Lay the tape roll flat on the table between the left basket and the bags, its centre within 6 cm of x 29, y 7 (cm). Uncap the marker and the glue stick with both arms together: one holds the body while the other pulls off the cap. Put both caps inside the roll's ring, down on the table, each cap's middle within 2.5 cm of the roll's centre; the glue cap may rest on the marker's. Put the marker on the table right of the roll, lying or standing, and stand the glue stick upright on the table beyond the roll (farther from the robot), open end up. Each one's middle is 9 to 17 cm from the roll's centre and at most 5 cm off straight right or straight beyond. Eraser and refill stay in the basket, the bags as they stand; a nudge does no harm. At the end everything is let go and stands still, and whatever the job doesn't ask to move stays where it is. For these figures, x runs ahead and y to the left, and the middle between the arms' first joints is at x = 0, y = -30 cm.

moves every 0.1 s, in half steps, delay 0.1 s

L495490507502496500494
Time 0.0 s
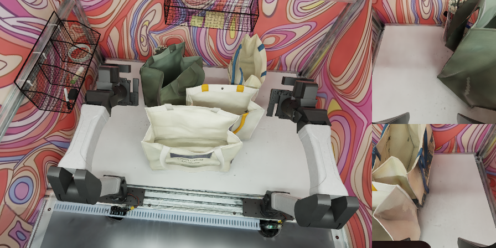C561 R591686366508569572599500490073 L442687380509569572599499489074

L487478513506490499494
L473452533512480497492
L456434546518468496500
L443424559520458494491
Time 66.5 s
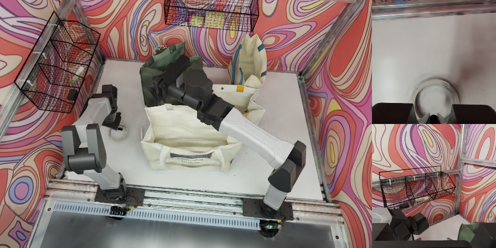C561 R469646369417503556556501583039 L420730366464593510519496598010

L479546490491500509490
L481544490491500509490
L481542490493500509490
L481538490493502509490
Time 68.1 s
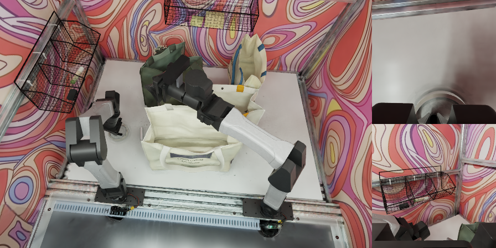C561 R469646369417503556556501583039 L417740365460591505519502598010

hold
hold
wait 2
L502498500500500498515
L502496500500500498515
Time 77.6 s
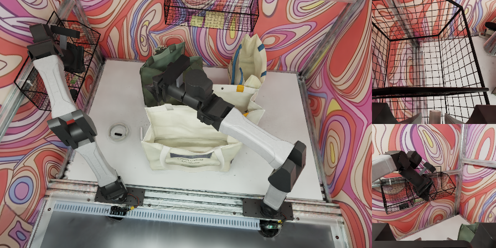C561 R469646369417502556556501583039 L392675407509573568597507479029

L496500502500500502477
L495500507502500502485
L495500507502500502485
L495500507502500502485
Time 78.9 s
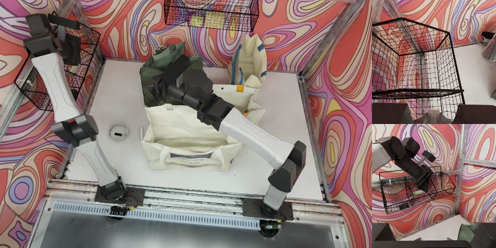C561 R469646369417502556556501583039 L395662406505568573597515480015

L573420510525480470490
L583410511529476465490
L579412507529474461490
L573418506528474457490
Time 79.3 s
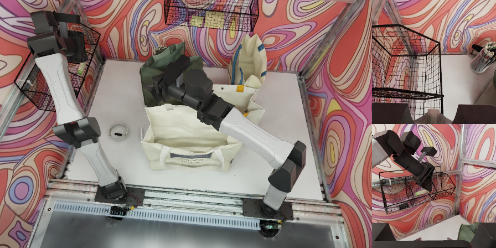C561 R469646369417502556556501583039 L405656406508564576599501489015

L562434492524476454490
L553448485520480452490
L553456481519484448490
L551454481521488448490
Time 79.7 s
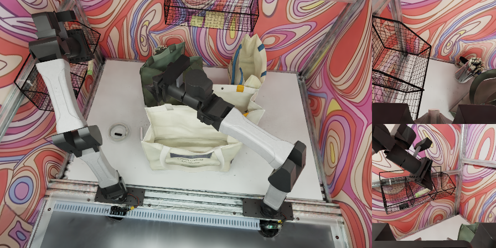C561 R469646369417502556556501583039 L414652401510560579598479503015

L551452483525488448490
L547448488530486449490
L546450496532482451490
L546448502536480453490
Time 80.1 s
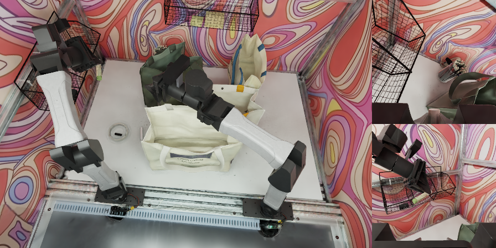C561 R469646369417502556556501583039 L421652394517555582589455512015

L543446508538478454490
L543446510540478456490
L545444512540478456490
L547444512540476456490
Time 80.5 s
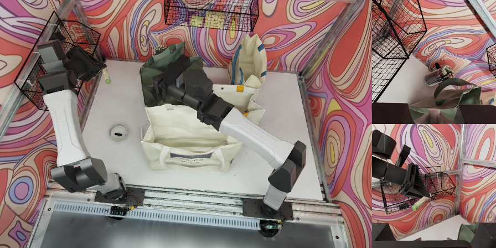C561 R469646369417502556556501583039 L427653390517544588574435519015

L543442510538474456490
L539442509538472456490
L535442507538470456490
L535446505536470457490
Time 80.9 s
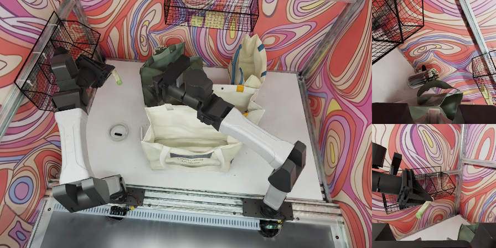C561 R469646369417502556556501583039 L435652388514532594556420519015

R502500498500500500505 L532446503536470455490
R506500495500500500505 L530446501536468453490
R509500493500502500506 L528446499536468453490
R515500489500504500500 L524446500534468455490
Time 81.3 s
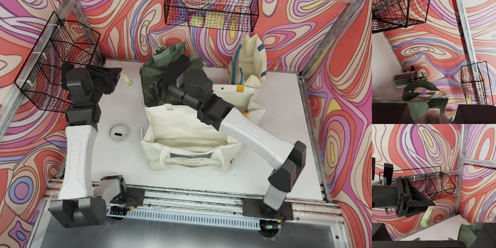C561 R469646369417502556556501583044 L442652385507522597536409518015

R515500489 L512446503531472463490
R519498488 L504448504529474467490
R517492488 L502452504528478471490
R517488486502506502500 L506456499526480474490
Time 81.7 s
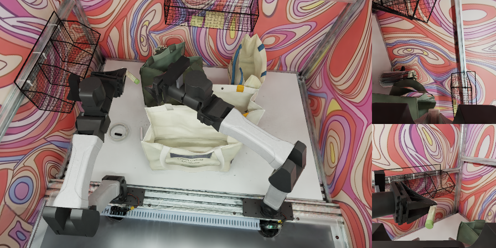C561 R470647369418504556557501582045 L446651384499514599520403514015

R517488486 L510458499524482474490
R515490487 L506458499522486480490
R513492487 L506458497522486480490
R509492487 L506460497522486478490
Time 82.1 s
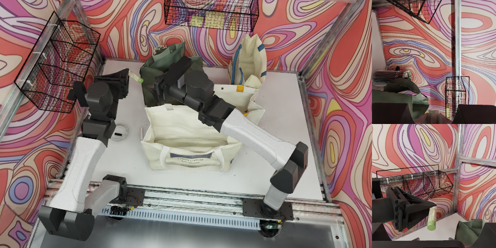C561 R471647369419503558558501581045 L448651384493511599511401511015

R509492485 L508462497520490482490
R507488487 L502462500519492486490
R505488491 L498462500517494490490
R504492498 L500464500515496491490
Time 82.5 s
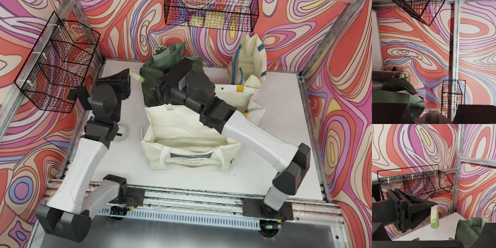C561 R472646367419503558558501581045 L449650383489508599505401509015

R500500502 L504466500515498493490
R498504504 L506468499513500493490
R498504502 L506470499512500495490
R498504502 L502478500510500497490
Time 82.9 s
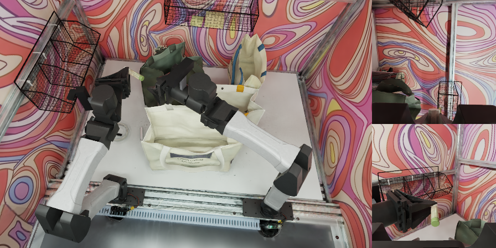C561 R473645367419502559559501581045 L449648383488506599503400506015

R498504502 L502484500506500497490
L500490500
hold
hold
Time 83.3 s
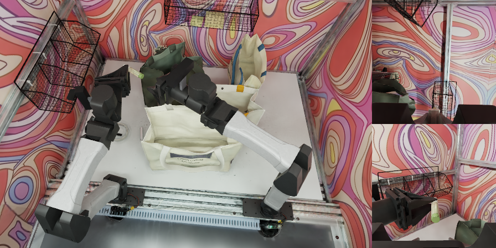C561 R472645367419502559559501581045 L449646383487502599502400502015

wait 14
R491502509
R481502516
R464502527
R453502536 L500504500
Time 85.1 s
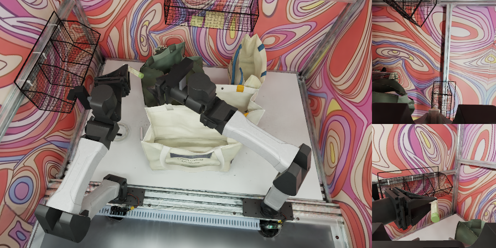C561 R471645368419502559559500581045 L449645383487502599501400502015

R460504530
R468506525498498498500
R472504521
R474500520
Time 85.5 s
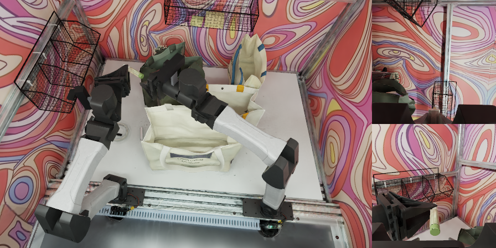C561 R465645372419500559559500581045 L449646383487502599502400503015

R478508518
R481516516495498492500
R481520516495498492500
R481522514495498492500
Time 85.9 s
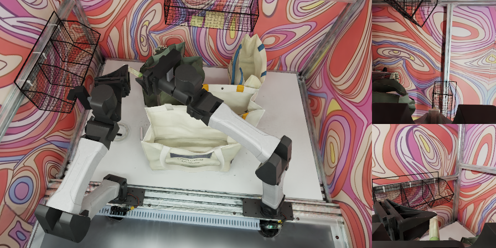C561 R462643375419498559559500581045 L449646383487502599502400503015

R481522514493498493500
R483520512493498493500
R487520509493498493500
R492520505495498494500
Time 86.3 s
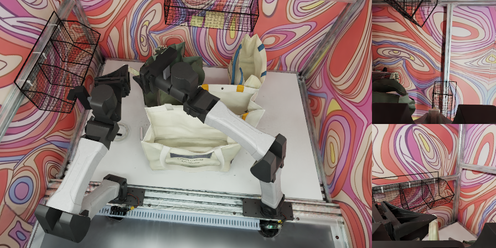C561 R460644376419499559559500581045 L449646383487502599502400503015

R494520503495498494500
R494520503495498494500
R494520503495498494500
R494520503495498494500
R494518503495498494500
R496514500495498494500
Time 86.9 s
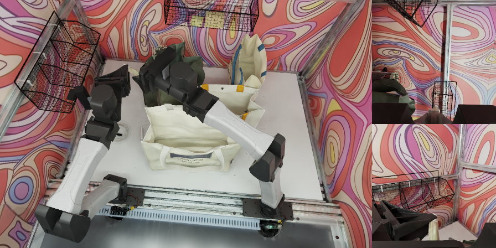C561 R460645377419500559559500581045 L449646383487502599502400503015

R498506500
hold
R500494498
R500496500
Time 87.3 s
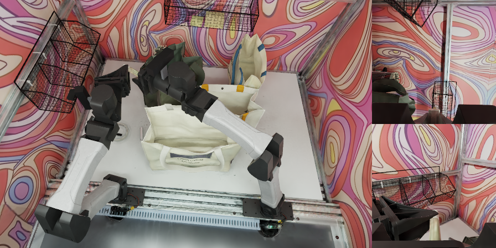C561 R459647377418503558558500582045 L449646383487502599502400503015

hold
hold
R500498500500500502460
R500498500500500502460
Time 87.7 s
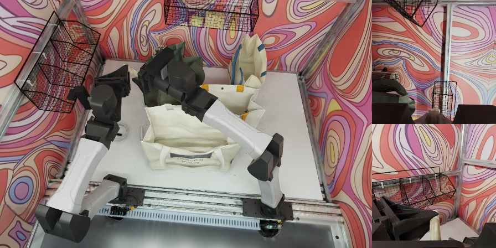C561 R459646377418503558558500582039 L449646383487502599502400503015

R500498500500500502468
R500498500500500502486
R500498500500500502486
R500498500500500502486
R508498495 L492500505
R515498491 L485500511
R521500486 L477500516
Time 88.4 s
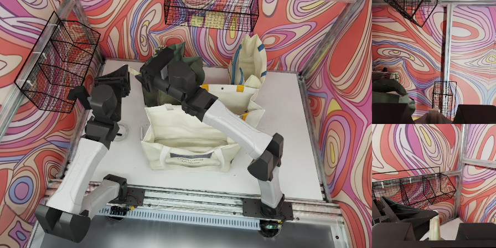C561 R459647377418503557557500582015 L449646383487503599502400503015

R530496479 L476498518
R538486473 L470490521
R543478466 L460480524508496497490
R545476464 L448478527510488497490
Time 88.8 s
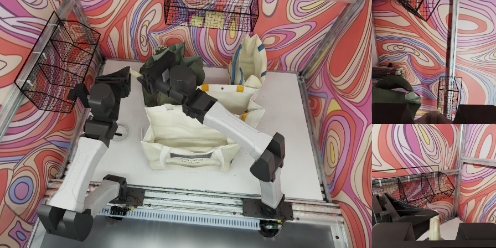C561 R460650377419502559559500581015 L450649384496507600503400507015

R547474460 L435476532510482497490
R548470458 L421472535512474497490
R546466454 L411468536514468497490
R544462452 L401462539516460497490
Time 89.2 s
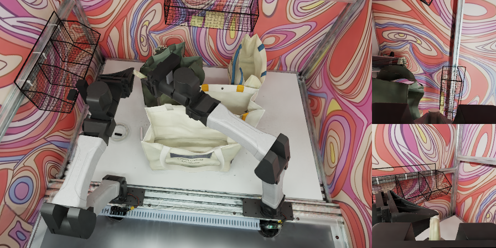C561 R463652377420502560560500580015 L454651385508509599503400509015

R544458448 L391460542516454497490
R546458448500494500490 L382456545518450498490
R545458446500494500490 L376452545518446498490
R536462459 L418462529516464499490
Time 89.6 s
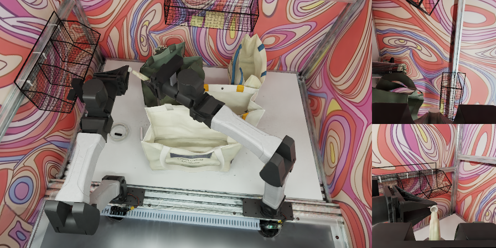C561 R467650374420503559559500580015 L445651388499509600503400509015

R524474472 L465464511514484499490
R516490478 L479470508512492497490
R514494481 L483476508510494497490
R514492481 L485478507508494497490
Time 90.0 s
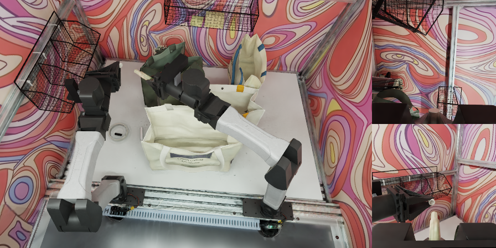C561 R468647372419502559559500581015 L440649390491506599502400506015

R514490481 L485478507508494499490
R513486483 L487482507506494499490
R509480485 L488488505504496500490
R505482490 L494494503
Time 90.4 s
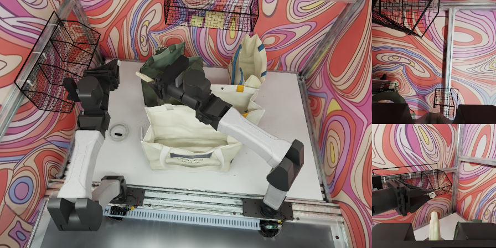C561 R470648371419503559559500581015 L439646391490503599502400503015

R501492494
R496502496
R494508501
R496510500
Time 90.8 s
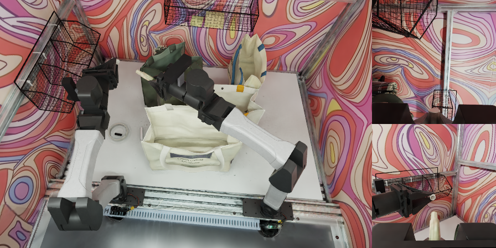C561 R471645370419501558558500581015 L438646391489502599501400502015

R496508502
R498508504
R498506504
R498506502
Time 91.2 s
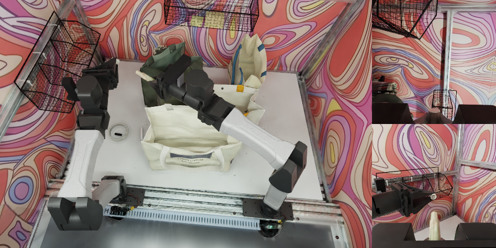C561 R471645370419502558558500581015 L438646391489502599501400502015

R498506502
R498506502
R498506502
R498506502
R498506502
R498504502
R498504502
R498502502
R498502502
R498502502 L502508496496500504490
R498502502 L505516493495502509490
L515532483486506521490
L522548474479510532490
L531560463474514543490
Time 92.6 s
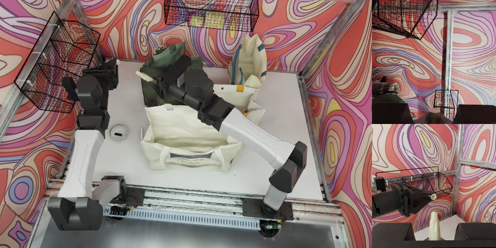C561 R471646370419502558558500581015 L438647391489504599505400505015

L538562454472518547490
L540564450470520551490
L536568451468520551490
L530576451469520553490
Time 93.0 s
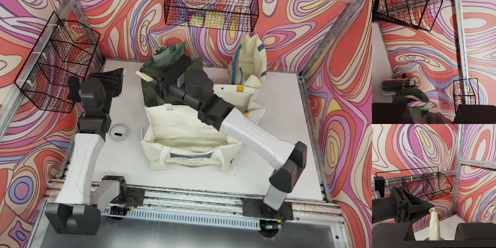C561 R471646370419502558558500581015 L443655386495515599525404516015

L522584452469518553490
L512594453469518553490
L506604453469520553490
L499590462475516540490
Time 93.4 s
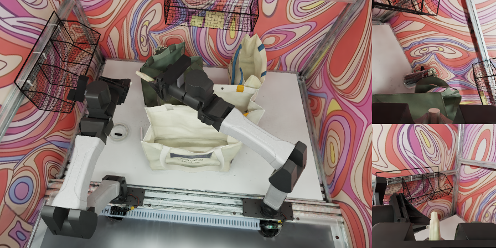C561 R470646370419502558558500581015 L447664381499527596547415524015

L499602462474516541490
L500610460472518543490
L503596464477518536490
L501600462475518538490
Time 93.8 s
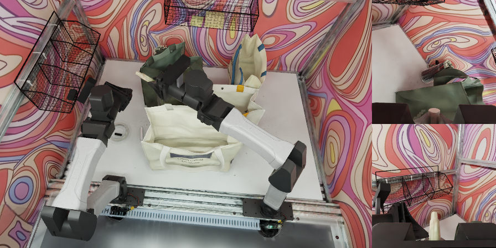C561 R470646370419502558558500581015 L446675378500536593562427528015

L500602460475520540490
L501586464479516534490
L495596462475518536490
L487600463474520541490
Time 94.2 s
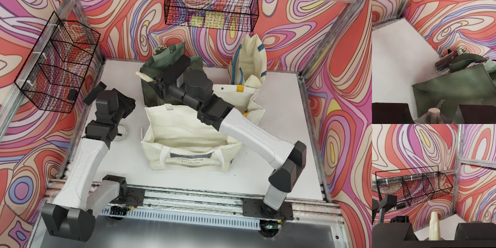C561 R470646370419502558558500581015 L447685374500545589575440529015

L487586467477518534490
L473592472473520535490
L460594479471522537490
L462586481473520531490
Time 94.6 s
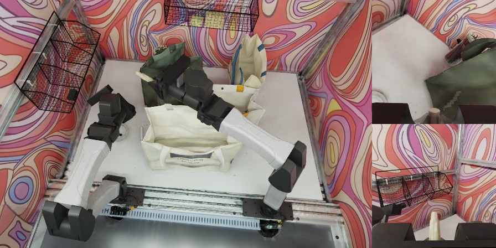C561 R470646370419503558558500581015 L444694372499552586584455528015

L458592482471524531490
L458590482468530529490
L462582483472528525490
L460586483470530527490
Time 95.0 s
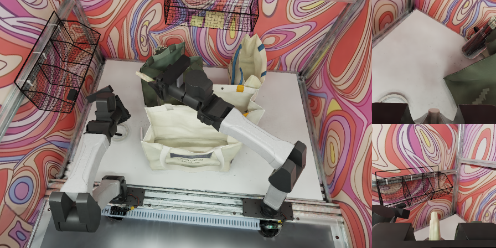C561 R470646370419503558558500581015 L435703372495561579591471528015

L460584483470534527490
L465576485474530522490
L463580487474530524490
L463580489476532526490
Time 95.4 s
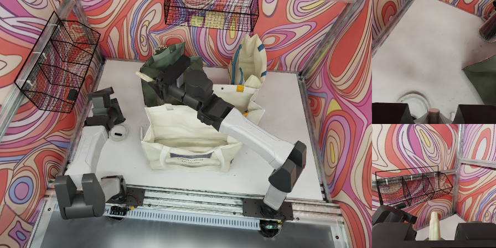C561 R470646370419503558558500581015 L427713372494571570596485522015

L469572491480528522490
L473576490484524520490
L481572494488522519490
L484572495491520517490
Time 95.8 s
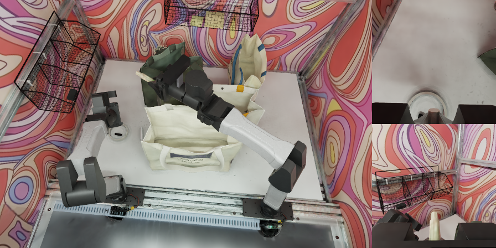C561 R470646370419503558558500581015 L422723371493578562599498514015

L484560497493516515490
L486548499497512510490
L488540501501510510490
L490540499501508508490
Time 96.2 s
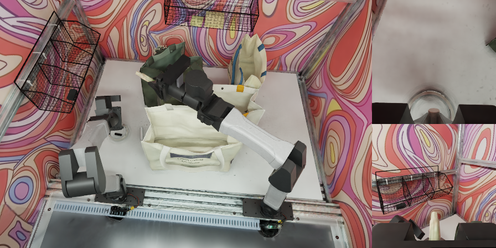C561 R470646370419502558558500581015 L421730371493580559600503507015

L491540495499506506490
L491536493499504506490
L491532493499504506490
L491532493499504506490
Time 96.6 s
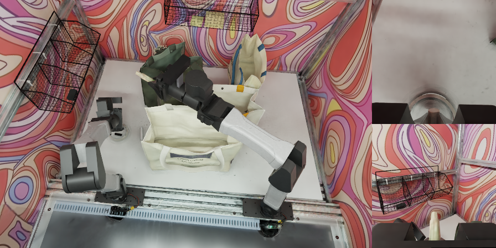C561 R470646370419502558558500581015 L421734372493580559600505505015

L493534493
L493530491
L495526488
L495518488
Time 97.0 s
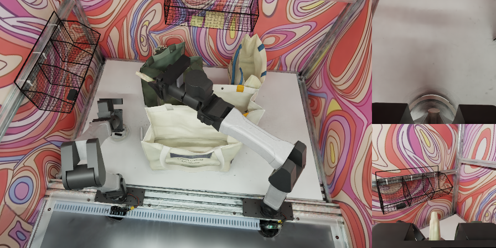C561 R470646370419502558558500581015 L420736372493581559600505505015

L495518488
L495518486
L495518486
L495514488
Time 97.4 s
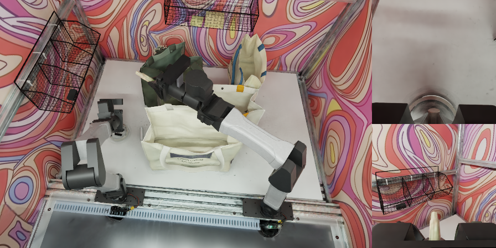C561 R470646370419502558558500581015 L420737372493580559600506504015

L497508494
hold
hold
hold
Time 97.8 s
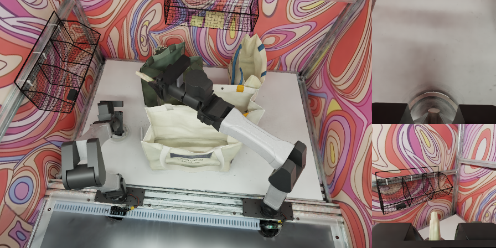C561 R470646370419502558558500581015 L420739371492581559600507504015

hold
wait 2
L500500498500500500516
L500498498500500500516
L500486500500500500516
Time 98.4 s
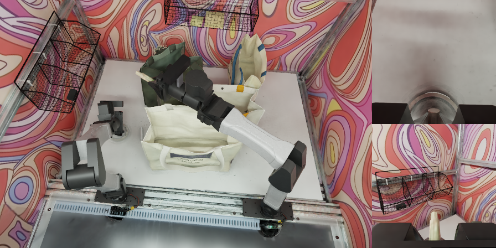C561 R470646370419502558558500581015 L420739371492581559600507504024

L500474500
L512444499501500494507
L522414498501500488508
L548382502506500473513
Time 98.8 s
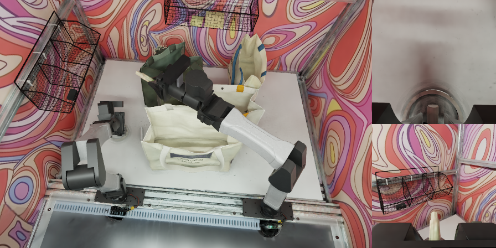C561 R470646370419502558558500581015 L420737370492582557600507503036

L574370499508500459507
L597376485503502446513
L616386474496506438507
L626388469494506434512
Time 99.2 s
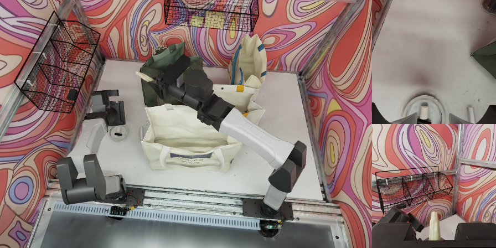C561 R470646370419502558558500581015 L426719373502577564600493505052

L628386466496506432506
L615380466496506432505
L601374467498504432500
L578370471498504432500
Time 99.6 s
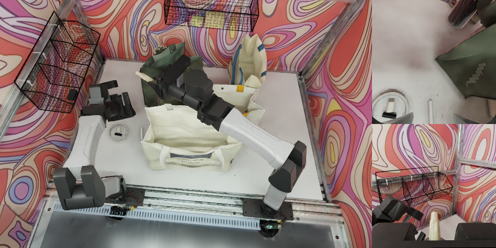C561 R470646370419502558558500581015 L440704372524573564594467503062

L558368471498504432500
L540366472496504432500
L532366473496504432500
L534368473496506430500
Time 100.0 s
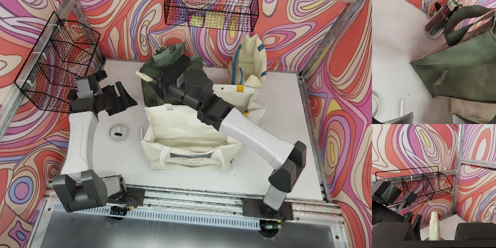C561 R470646370419502558558500581015 L445687372542561567581442502062

L536374473494508430500
L538382471492508430500
L542382470494508430500
L547390466494508430500
